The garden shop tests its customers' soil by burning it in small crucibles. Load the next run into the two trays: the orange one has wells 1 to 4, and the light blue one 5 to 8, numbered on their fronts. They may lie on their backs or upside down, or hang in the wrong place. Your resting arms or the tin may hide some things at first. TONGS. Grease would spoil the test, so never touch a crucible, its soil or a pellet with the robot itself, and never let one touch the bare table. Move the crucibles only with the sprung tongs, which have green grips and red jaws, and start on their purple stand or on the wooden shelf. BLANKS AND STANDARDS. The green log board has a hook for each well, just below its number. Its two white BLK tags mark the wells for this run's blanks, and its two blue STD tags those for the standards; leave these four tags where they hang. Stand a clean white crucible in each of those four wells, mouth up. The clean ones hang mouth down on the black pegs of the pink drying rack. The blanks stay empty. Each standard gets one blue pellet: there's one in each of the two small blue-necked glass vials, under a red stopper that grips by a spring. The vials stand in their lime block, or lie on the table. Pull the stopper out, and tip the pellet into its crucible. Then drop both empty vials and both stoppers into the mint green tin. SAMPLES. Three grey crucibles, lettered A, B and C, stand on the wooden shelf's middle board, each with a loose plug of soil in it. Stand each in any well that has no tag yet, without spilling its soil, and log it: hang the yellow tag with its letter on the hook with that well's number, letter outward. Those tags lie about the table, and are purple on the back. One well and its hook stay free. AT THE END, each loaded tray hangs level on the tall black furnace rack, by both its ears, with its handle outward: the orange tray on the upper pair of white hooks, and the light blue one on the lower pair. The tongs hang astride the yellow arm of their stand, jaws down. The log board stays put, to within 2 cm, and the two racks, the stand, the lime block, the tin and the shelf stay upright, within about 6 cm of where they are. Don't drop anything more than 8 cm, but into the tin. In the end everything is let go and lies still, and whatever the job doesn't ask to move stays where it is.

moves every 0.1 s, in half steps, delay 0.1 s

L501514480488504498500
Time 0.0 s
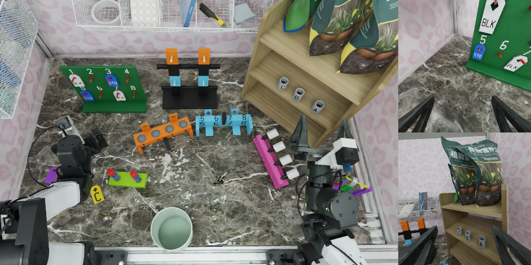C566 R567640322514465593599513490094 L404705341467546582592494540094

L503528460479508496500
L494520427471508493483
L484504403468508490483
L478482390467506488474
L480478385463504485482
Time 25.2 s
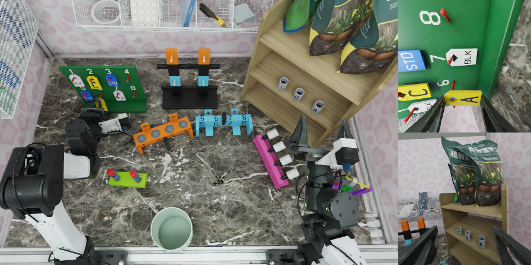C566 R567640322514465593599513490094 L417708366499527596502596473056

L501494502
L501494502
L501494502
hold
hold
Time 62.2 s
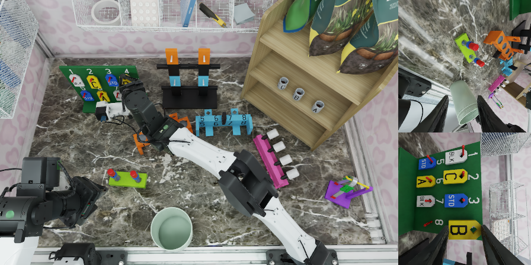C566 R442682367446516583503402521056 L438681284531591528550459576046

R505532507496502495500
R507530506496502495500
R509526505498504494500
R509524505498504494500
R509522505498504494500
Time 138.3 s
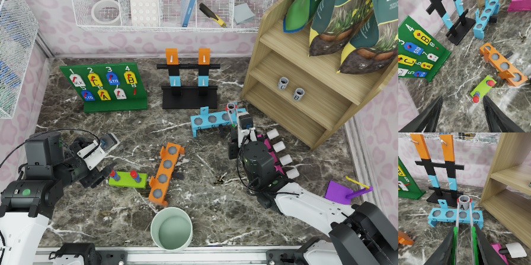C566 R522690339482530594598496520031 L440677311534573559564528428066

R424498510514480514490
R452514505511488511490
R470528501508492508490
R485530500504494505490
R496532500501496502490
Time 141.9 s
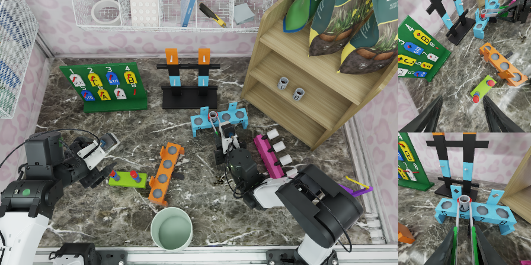C566 R512706340473528592596497529031 L440677311534573559564528428066

R504506494
R506508493
R506510493
R506510493
R506510493
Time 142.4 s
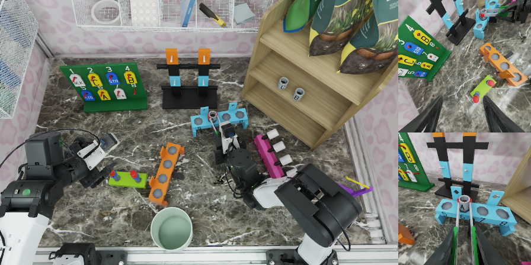C566 R512705340472527592596497529031 L440677311534573559564528428066

R504510494
R503506497
R502504499
R502504499
R502504499
R502504499
R502504499
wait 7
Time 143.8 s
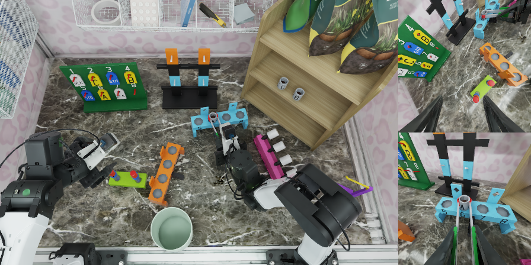C566 R512706339472528592595497530031 L440677311534573559564528428066

hold
hold
R501498502500500500514
R501498502500500500505
hold
R498498501500500500495
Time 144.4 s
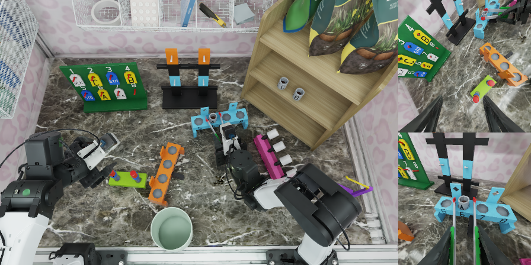C566 R512707339472528592595497530038 L440677311534573559564528428066

hold
R497496499
R498496501
R498496501
R496496502
R499496498497500499500
R500496496494500496500
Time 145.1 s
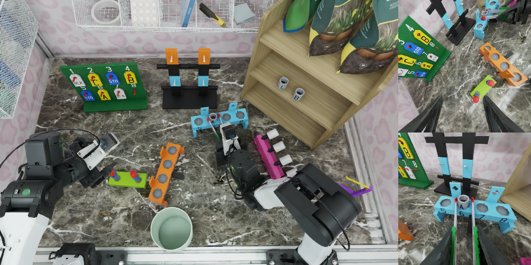C566 R513707339473529592595497530037 L440677311534573559564528428066

R501478497494500496500
R498454501
R502444488499502498500
R503446477
R511450469499506498500
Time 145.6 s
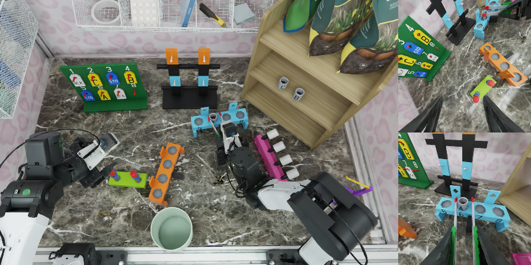C566 R513702338473532591595496530037 L440677311534573559564528428066

R514458466497508499500
R531470481496518500500
R545476499496526500500
R568478509494540500500
R586468514492550501500
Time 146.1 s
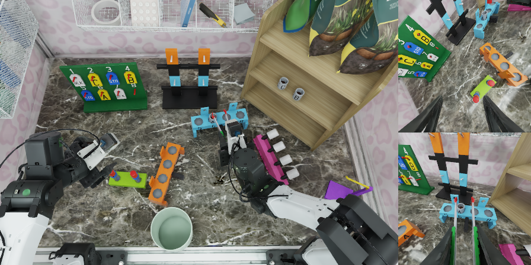C566 R516694335479531593597496523037 L440677311534573559564528428066

R607442512497562503500
R625426509500570504500
R636422494502574504500
R639426481503574501500
R632428469504568500500
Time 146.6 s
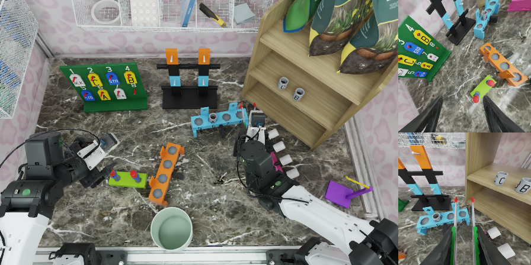C566 R535682338511532594599498489037 L440677311534573559564528428066

R627428463506564500500
R607434465507552501500
R588438468509544501500
R563452489509528501500
R545460510510518502500
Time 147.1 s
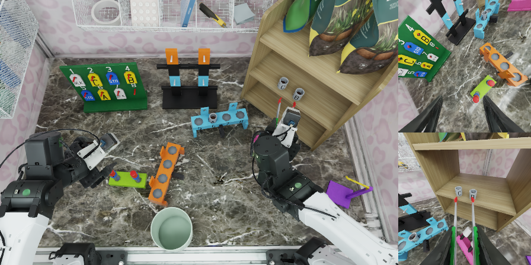C566 R554669334538528588591502460037 L440677311534573559564528428066

R531470537510508504500
R517474556511500506500
R512482566510496504500
R512488566508496503500
R514496549504498500500
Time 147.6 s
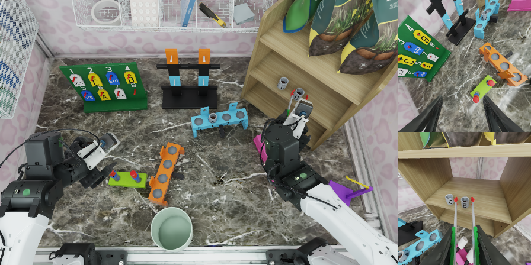C566 R561668341544527586589503454037 L440677311534573559564528428066

R513502531501500497500
R507498517
R502492510
R499488507
R499490507
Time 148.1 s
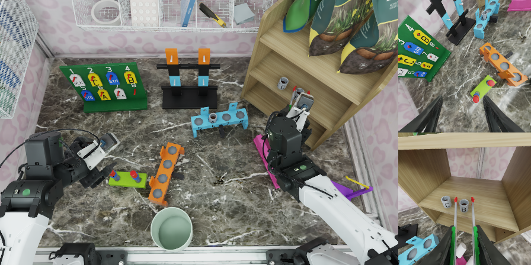C566 R564670345544528585588502453037 L440677311534573559564528428066

R500490506
R500490506
R500492506
R500492504
R499494503
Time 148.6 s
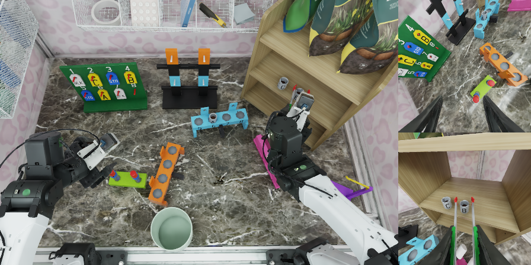C566 R564670346544527586589502454037 L440677311534573559564528428066

R499494503
R501494502
hold
hold
hold
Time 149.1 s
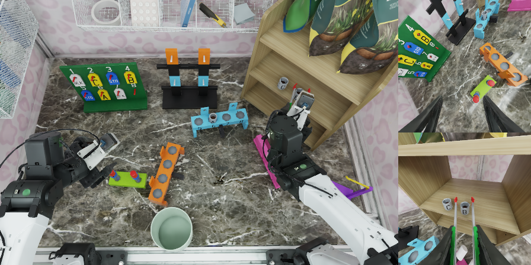C566 R564669346544526586589503454037 L440677311534573559564528428066

hold
R500506500501498502500
R501510502
R504516505
R506526504
R505532502
R506536498
R502542495
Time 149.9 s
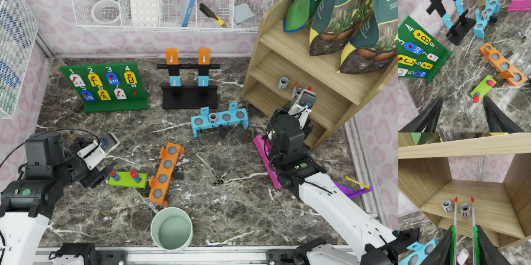C566 R564669348544525586589505454037 L440677311534573559564528428066

R502548495
R502546495
R500538496
R500524496
R502518495
